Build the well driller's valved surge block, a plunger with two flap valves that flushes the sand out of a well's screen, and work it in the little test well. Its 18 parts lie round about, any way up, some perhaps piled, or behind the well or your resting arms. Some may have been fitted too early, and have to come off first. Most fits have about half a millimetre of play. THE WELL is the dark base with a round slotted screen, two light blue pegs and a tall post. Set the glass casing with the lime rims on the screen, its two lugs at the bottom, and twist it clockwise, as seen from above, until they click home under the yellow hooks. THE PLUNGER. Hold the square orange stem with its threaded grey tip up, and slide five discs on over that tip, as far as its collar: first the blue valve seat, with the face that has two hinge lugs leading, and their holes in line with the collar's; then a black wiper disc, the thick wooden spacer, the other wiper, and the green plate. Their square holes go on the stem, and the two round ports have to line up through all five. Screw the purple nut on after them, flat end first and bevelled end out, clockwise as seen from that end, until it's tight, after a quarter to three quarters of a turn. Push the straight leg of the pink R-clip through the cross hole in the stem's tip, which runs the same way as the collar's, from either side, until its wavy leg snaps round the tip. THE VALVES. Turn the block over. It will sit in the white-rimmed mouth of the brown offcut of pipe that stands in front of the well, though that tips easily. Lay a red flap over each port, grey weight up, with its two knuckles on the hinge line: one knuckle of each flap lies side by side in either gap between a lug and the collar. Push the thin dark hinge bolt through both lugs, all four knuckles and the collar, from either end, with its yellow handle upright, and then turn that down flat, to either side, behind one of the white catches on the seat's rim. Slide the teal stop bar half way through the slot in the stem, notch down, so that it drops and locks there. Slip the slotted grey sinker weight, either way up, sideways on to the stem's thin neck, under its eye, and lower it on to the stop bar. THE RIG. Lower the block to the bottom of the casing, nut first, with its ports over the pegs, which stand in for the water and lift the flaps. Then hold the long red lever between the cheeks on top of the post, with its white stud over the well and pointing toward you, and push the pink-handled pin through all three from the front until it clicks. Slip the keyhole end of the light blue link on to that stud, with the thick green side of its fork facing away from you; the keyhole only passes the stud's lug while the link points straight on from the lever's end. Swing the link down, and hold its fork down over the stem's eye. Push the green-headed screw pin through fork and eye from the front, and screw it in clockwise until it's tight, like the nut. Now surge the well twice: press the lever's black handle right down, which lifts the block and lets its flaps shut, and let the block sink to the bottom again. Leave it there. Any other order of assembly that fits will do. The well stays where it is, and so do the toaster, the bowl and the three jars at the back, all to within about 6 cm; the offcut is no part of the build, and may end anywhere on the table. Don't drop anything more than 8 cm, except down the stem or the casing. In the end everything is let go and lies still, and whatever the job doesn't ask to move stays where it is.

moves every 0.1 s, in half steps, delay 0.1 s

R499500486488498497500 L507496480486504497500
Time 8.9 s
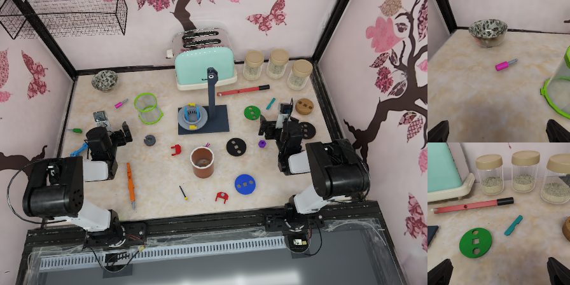C563 R553705383488531594599506510096 L396707376479537590597501522095

R499500474476496495500 L516490463474506497500
R498494460466494494500 L523480445464508496500
R499492454462494492500 L528476437458510494500
R497490454458492492500 L528474437456512493500
R497490450458492492500 L530474434454514493500
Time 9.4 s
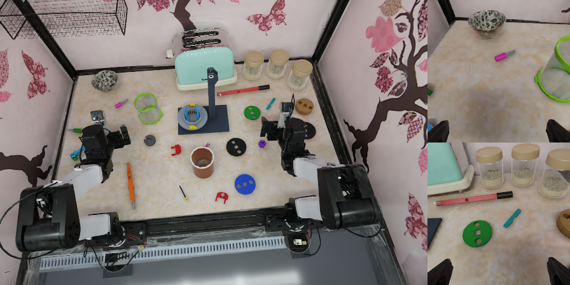C563 R554701377488543590599505511096 L399701368482550585598501520095

R495480448458492492500 L532464432456514495500
R495472446460490492500 L534456428456516495500
R493462442460490492500 L536446424456516495500
R492458437458488492500 L537440418456516495500
R492452431458488492500 L539436412454518495500
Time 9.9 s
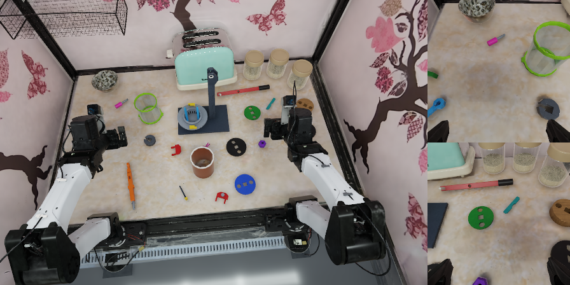C563 R554692371488558581599503513096 L403690359489565575599501513095

R492448427456488491500 L539432406454518493500
R493442419454486491500 L540426400452518493500
R495438416452486491500 L540424394450518493500
R495434412450486491500 L539408416460518496500
R493438407447486489500 L537398440470518496500
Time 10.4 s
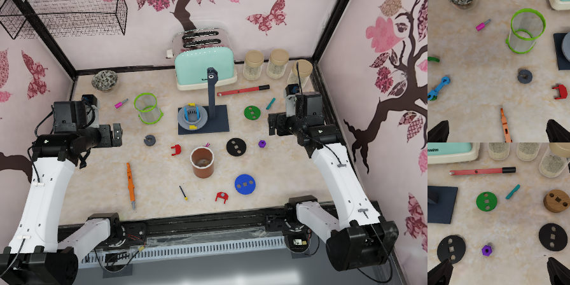C563 R554674361488575565598501518096 L411668346499580560600499503095

R492452425456486491500 L526434457478514497500
R493464442468488494500 L516474465482510499500
R496478458478492497500 L508508466484506499500
R494480472484492497500 L505510476488506499500
R491476481490494499500 L505502486494504500500
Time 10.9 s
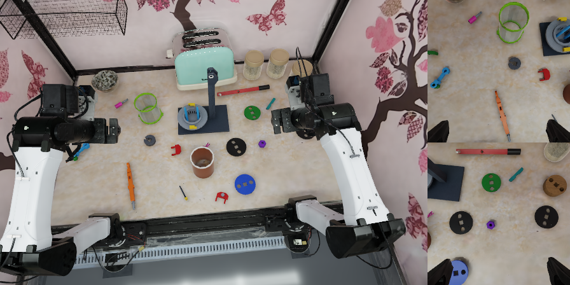C563 R553665354488584552598500522096 L414660343502585553600498499095

R491476487494494500500 L505500490
R493476490496494500500 L504496494
R493476490 L502496498
R492476492 L502494502
R492478494 L500494502
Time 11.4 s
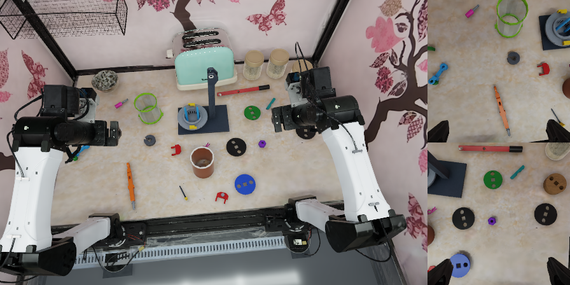C563 R552661353488586550597500524096 L414660341503586551600498497095

R494484494 L500496502
R494488494
R494492492
R494490494
R494490496
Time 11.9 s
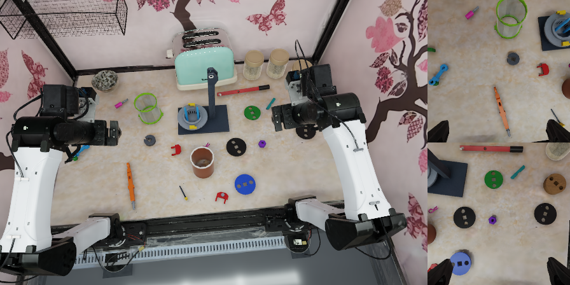C563 R552660353488586549597500524096 L414660341503586551600498497095

R494490496
R496492496
R498496496
hold
hold
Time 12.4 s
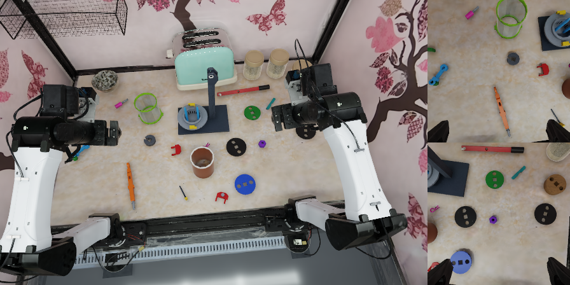C563 R552659352487586549597500525096 L414660341503586551600498497095

hold
hold
L505512524506496502500
L507522544512490503500
L508534565516484503500
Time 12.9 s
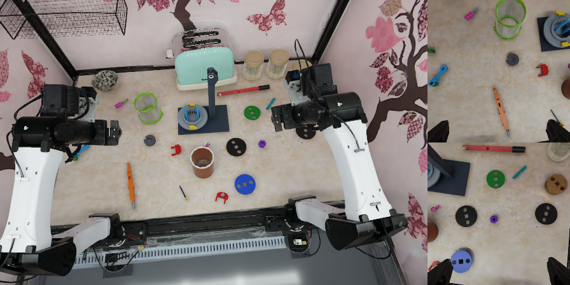C563 R552659352487587548597500526096 L416660343504585553600498496095

L504540574518478505500
L501540586522474505500
L503540594526470503500
L502538598528468504500
L499526580524472501500
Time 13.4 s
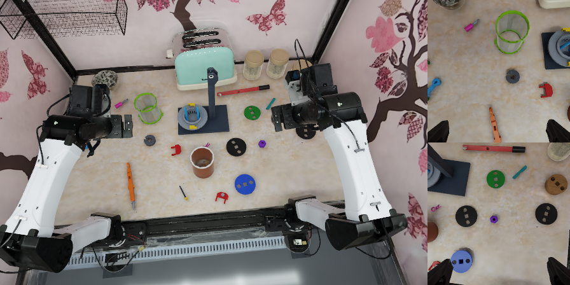C563 R552659352487587548597500526096 L419669354498581558600500504095

L502528576522472501500
L502536574520472501500
L508552577518472501500
L503544558514478501500
L501542558516476501500
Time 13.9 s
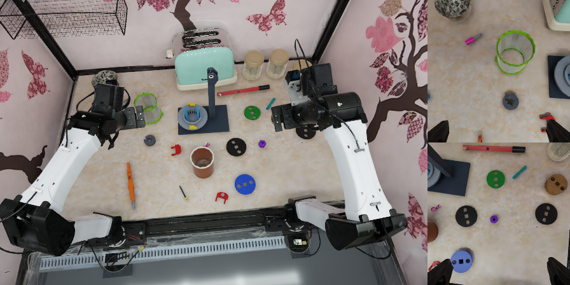C563 R552659352487586548597500526096 L422680368489576564599500517095

L502538562518474501500
L508552571516472503500
L503548552512478503500
L501548550512476503500
L499544554514474503500
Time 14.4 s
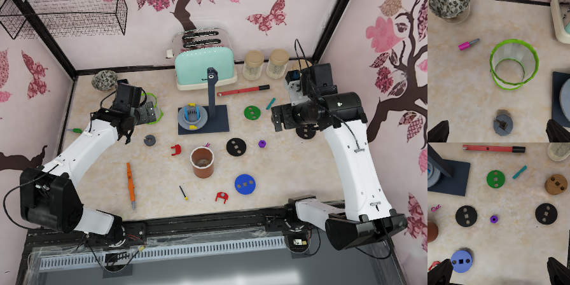C563 R552659352487586548597500526096 L425688377483573566597499525095

L504552562516472503500
L503544550512478503500
L501528546514480503500
L500514542514482501500
L502516540512482503500
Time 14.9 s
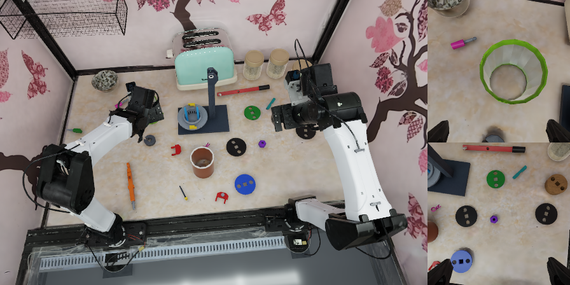C563 R552659352487586548597500526096 L427699384476571566594500534095

L502520534508486502500
L501518526506486502500
L497512522506488502500
L497508520508488502500
L497508520506490502500
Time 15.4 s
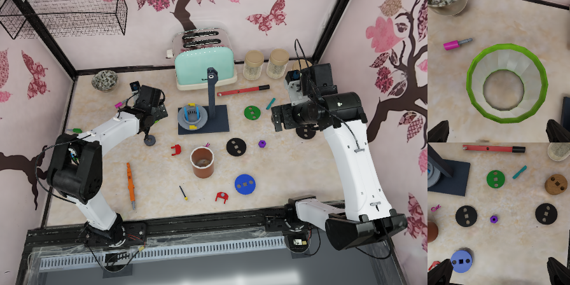C563 R552659352487586548597500526096 L429703389473571566592499539095

L497510518506490502500
L497512518504490502500
L495510514504490504500
L493504512504492504500
L492502508504492504500
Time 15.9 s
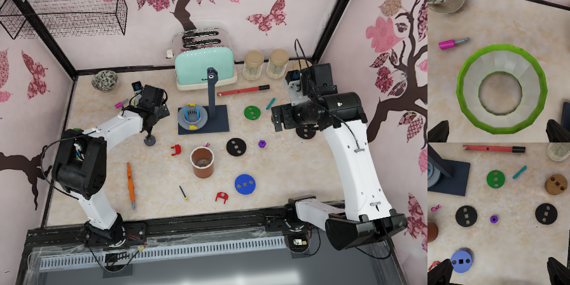C563 R552659352487586548597500526096 L430706391472571565591499541095

L492498508506494504500
L492498508506494504500
L492500506504494504500
L492502504502494504500
L496504502
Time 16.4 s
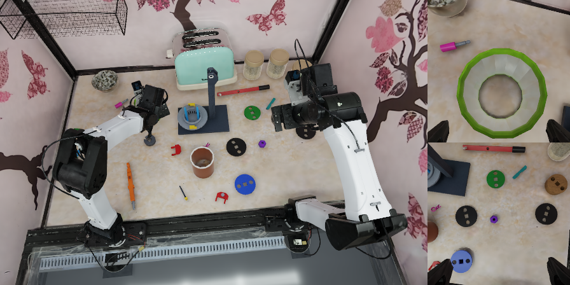C563 R552659352487586548597500526096 L429705392471569566591499542095

hold
hold
hold
hold
hold
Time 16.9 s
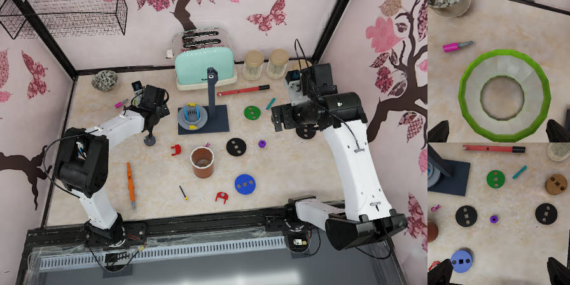C563 R552659352487586548597500526096 L429706392469568566590499544095

hold
L497512514500502498500
L494524530502502498500
L496524530
L494526530
L492518530
L494514532504504496500
L495512524502504496500
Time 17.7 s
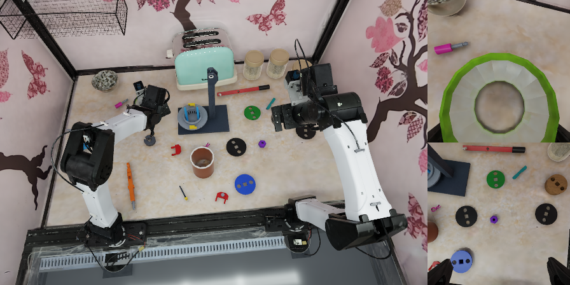C563 R552659352487586549597500526096 L428710396468568566590499544095

L497512518500506496500
L497512518500506496500
L497514520500506498500
L495512516
L495512514
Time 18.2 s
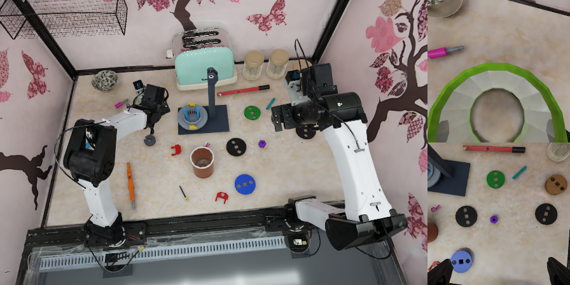C563 R552659352487586549597500526096 L427713399469567567590498544095

L495512514
L495510514
L497510510
L498506506
L500504506
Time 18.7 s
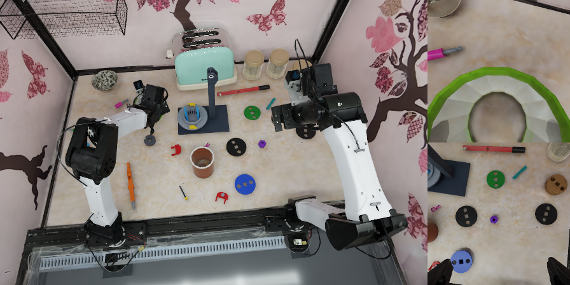C563 R552659352487586549597500526096 L427714401469567567590498544095

L500504506
L498504504
L498504504
L500502502498502498460
L502502500498502498460
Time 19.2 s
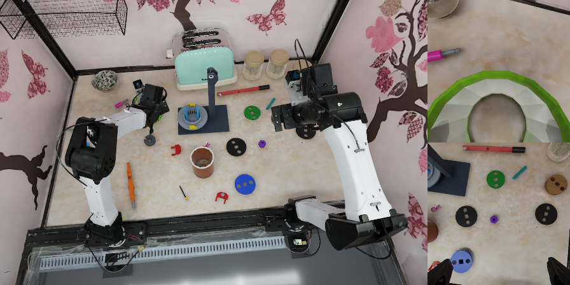C563 R552659352487586549597500526096 L426714402470568567590498543092

L502502500500500500460
L502502498500500500460
L502502498500500500460
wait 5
L500478498
L500454496
L519430483498514498490
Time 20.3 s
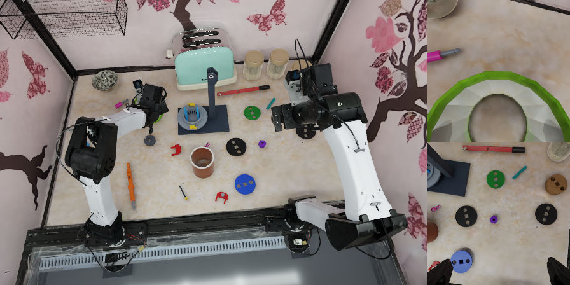C563 R552659352487586549597500526096 L426714402470568567591498542089

L538406470500526498490
L544400464504532496490
L546406465508534498490
L540432462506532500490
L536454460502532502490
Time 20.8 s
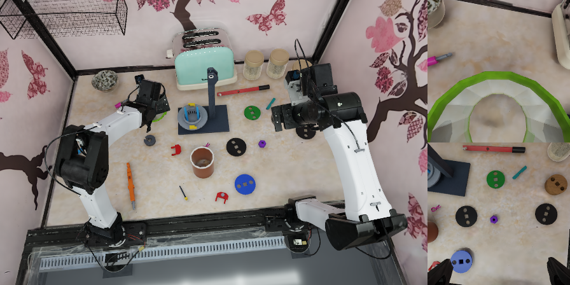C563 R552659352487586549597500526096 L433704398482569570596496529089

L543452450500538502490
L553436443504544502490
L545432454506536500490
L549428453508540500490
L549434449506544500490
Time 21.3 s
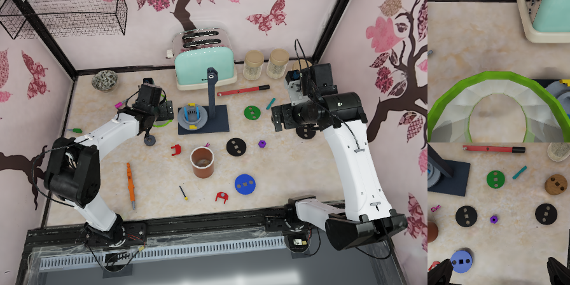C563 R552659352487586549597500526096 L443698389499570571600496504089

L537450454504536502490
L543444448506538500490
L551440445506544500490
L543448450506538500490
L553442455508542498490
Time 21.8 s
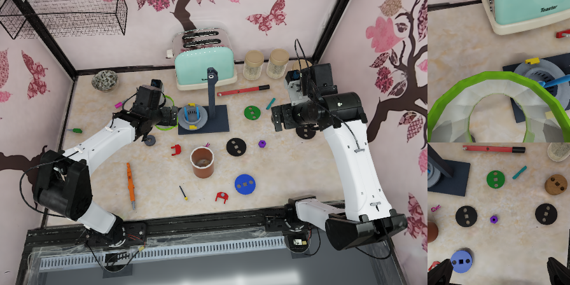C563 R552659352487586549597500526096 L450693382514571569599497483089

L561444457508546498490
L576452468508550498490
L581454479508550498490
L574452494510544497490
L564458510510536497490
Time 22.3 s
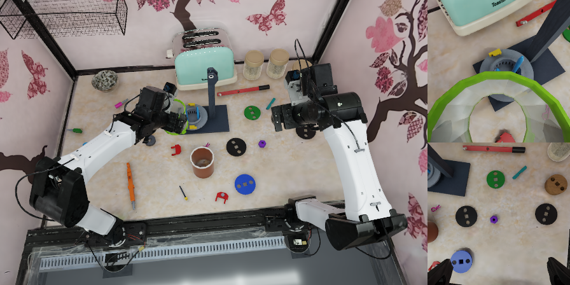C563 R552659352487586549597500526096 L462689376531572562591497458089

L551474513508528498490
L541480510508522498490
L536478508508518498490
L534472508508516496490
L533466512510516497490
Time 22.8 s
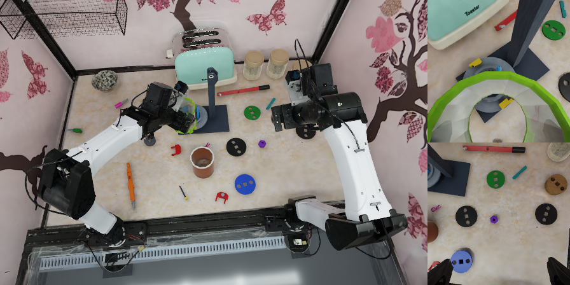C563 R552659352487586549597500526096 L469690378539572557584498445089

L529468512510514497490
L529470510508514496490
L527472510508512496490
L522470507508510494490
L516470505508508494490
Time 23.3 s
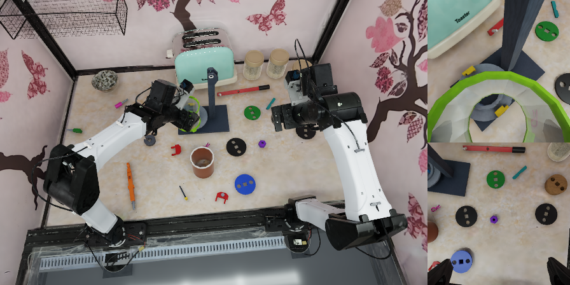C563 R552659352487586549597500526096 L473690380542572555580499441089

L514468505508506494490
L512468505508504494490
L512468505508504494490
L512468505508504494490
L510468505508504494490
L508472504506502496490
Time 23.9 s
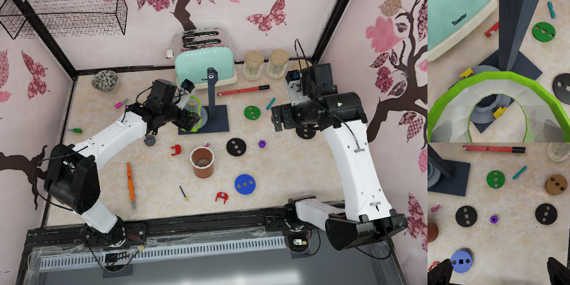C563 R552659352487586549597500526096 L474689380544571555579498439089

L506478502506502496490
L504482502
L500488500
L500490500
L500490500
L498490500
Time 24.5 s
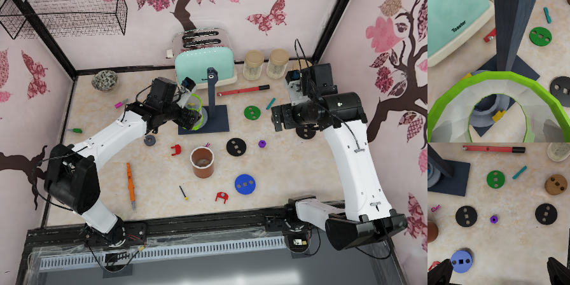C563 R552659352487586549597500526096 L475687380545569556578499438089

L498494500
hold
hold
L498506498
L498506498
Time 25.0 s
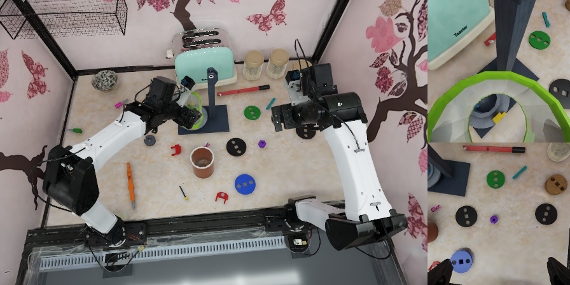C563 R552659352487586549597500526096 L475685381546568557578499438089

L498506498
L498506498
L498506498
L500506498
L500506498
L499506518
L498506540500502498490
L501514558
L500524574500502496490
L498540570
L501546558
L502536542
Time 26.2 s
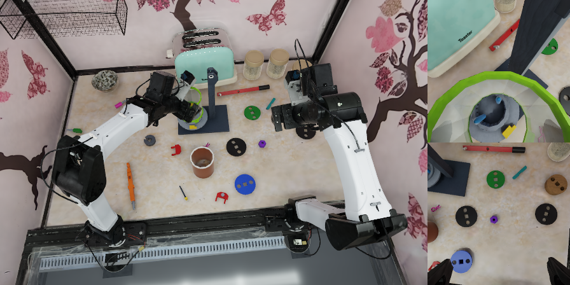C563 R552659352487586549597500526096 L475689389548567556578498437089

L504530534
L504526530
L502528528
L501532524
L497536518
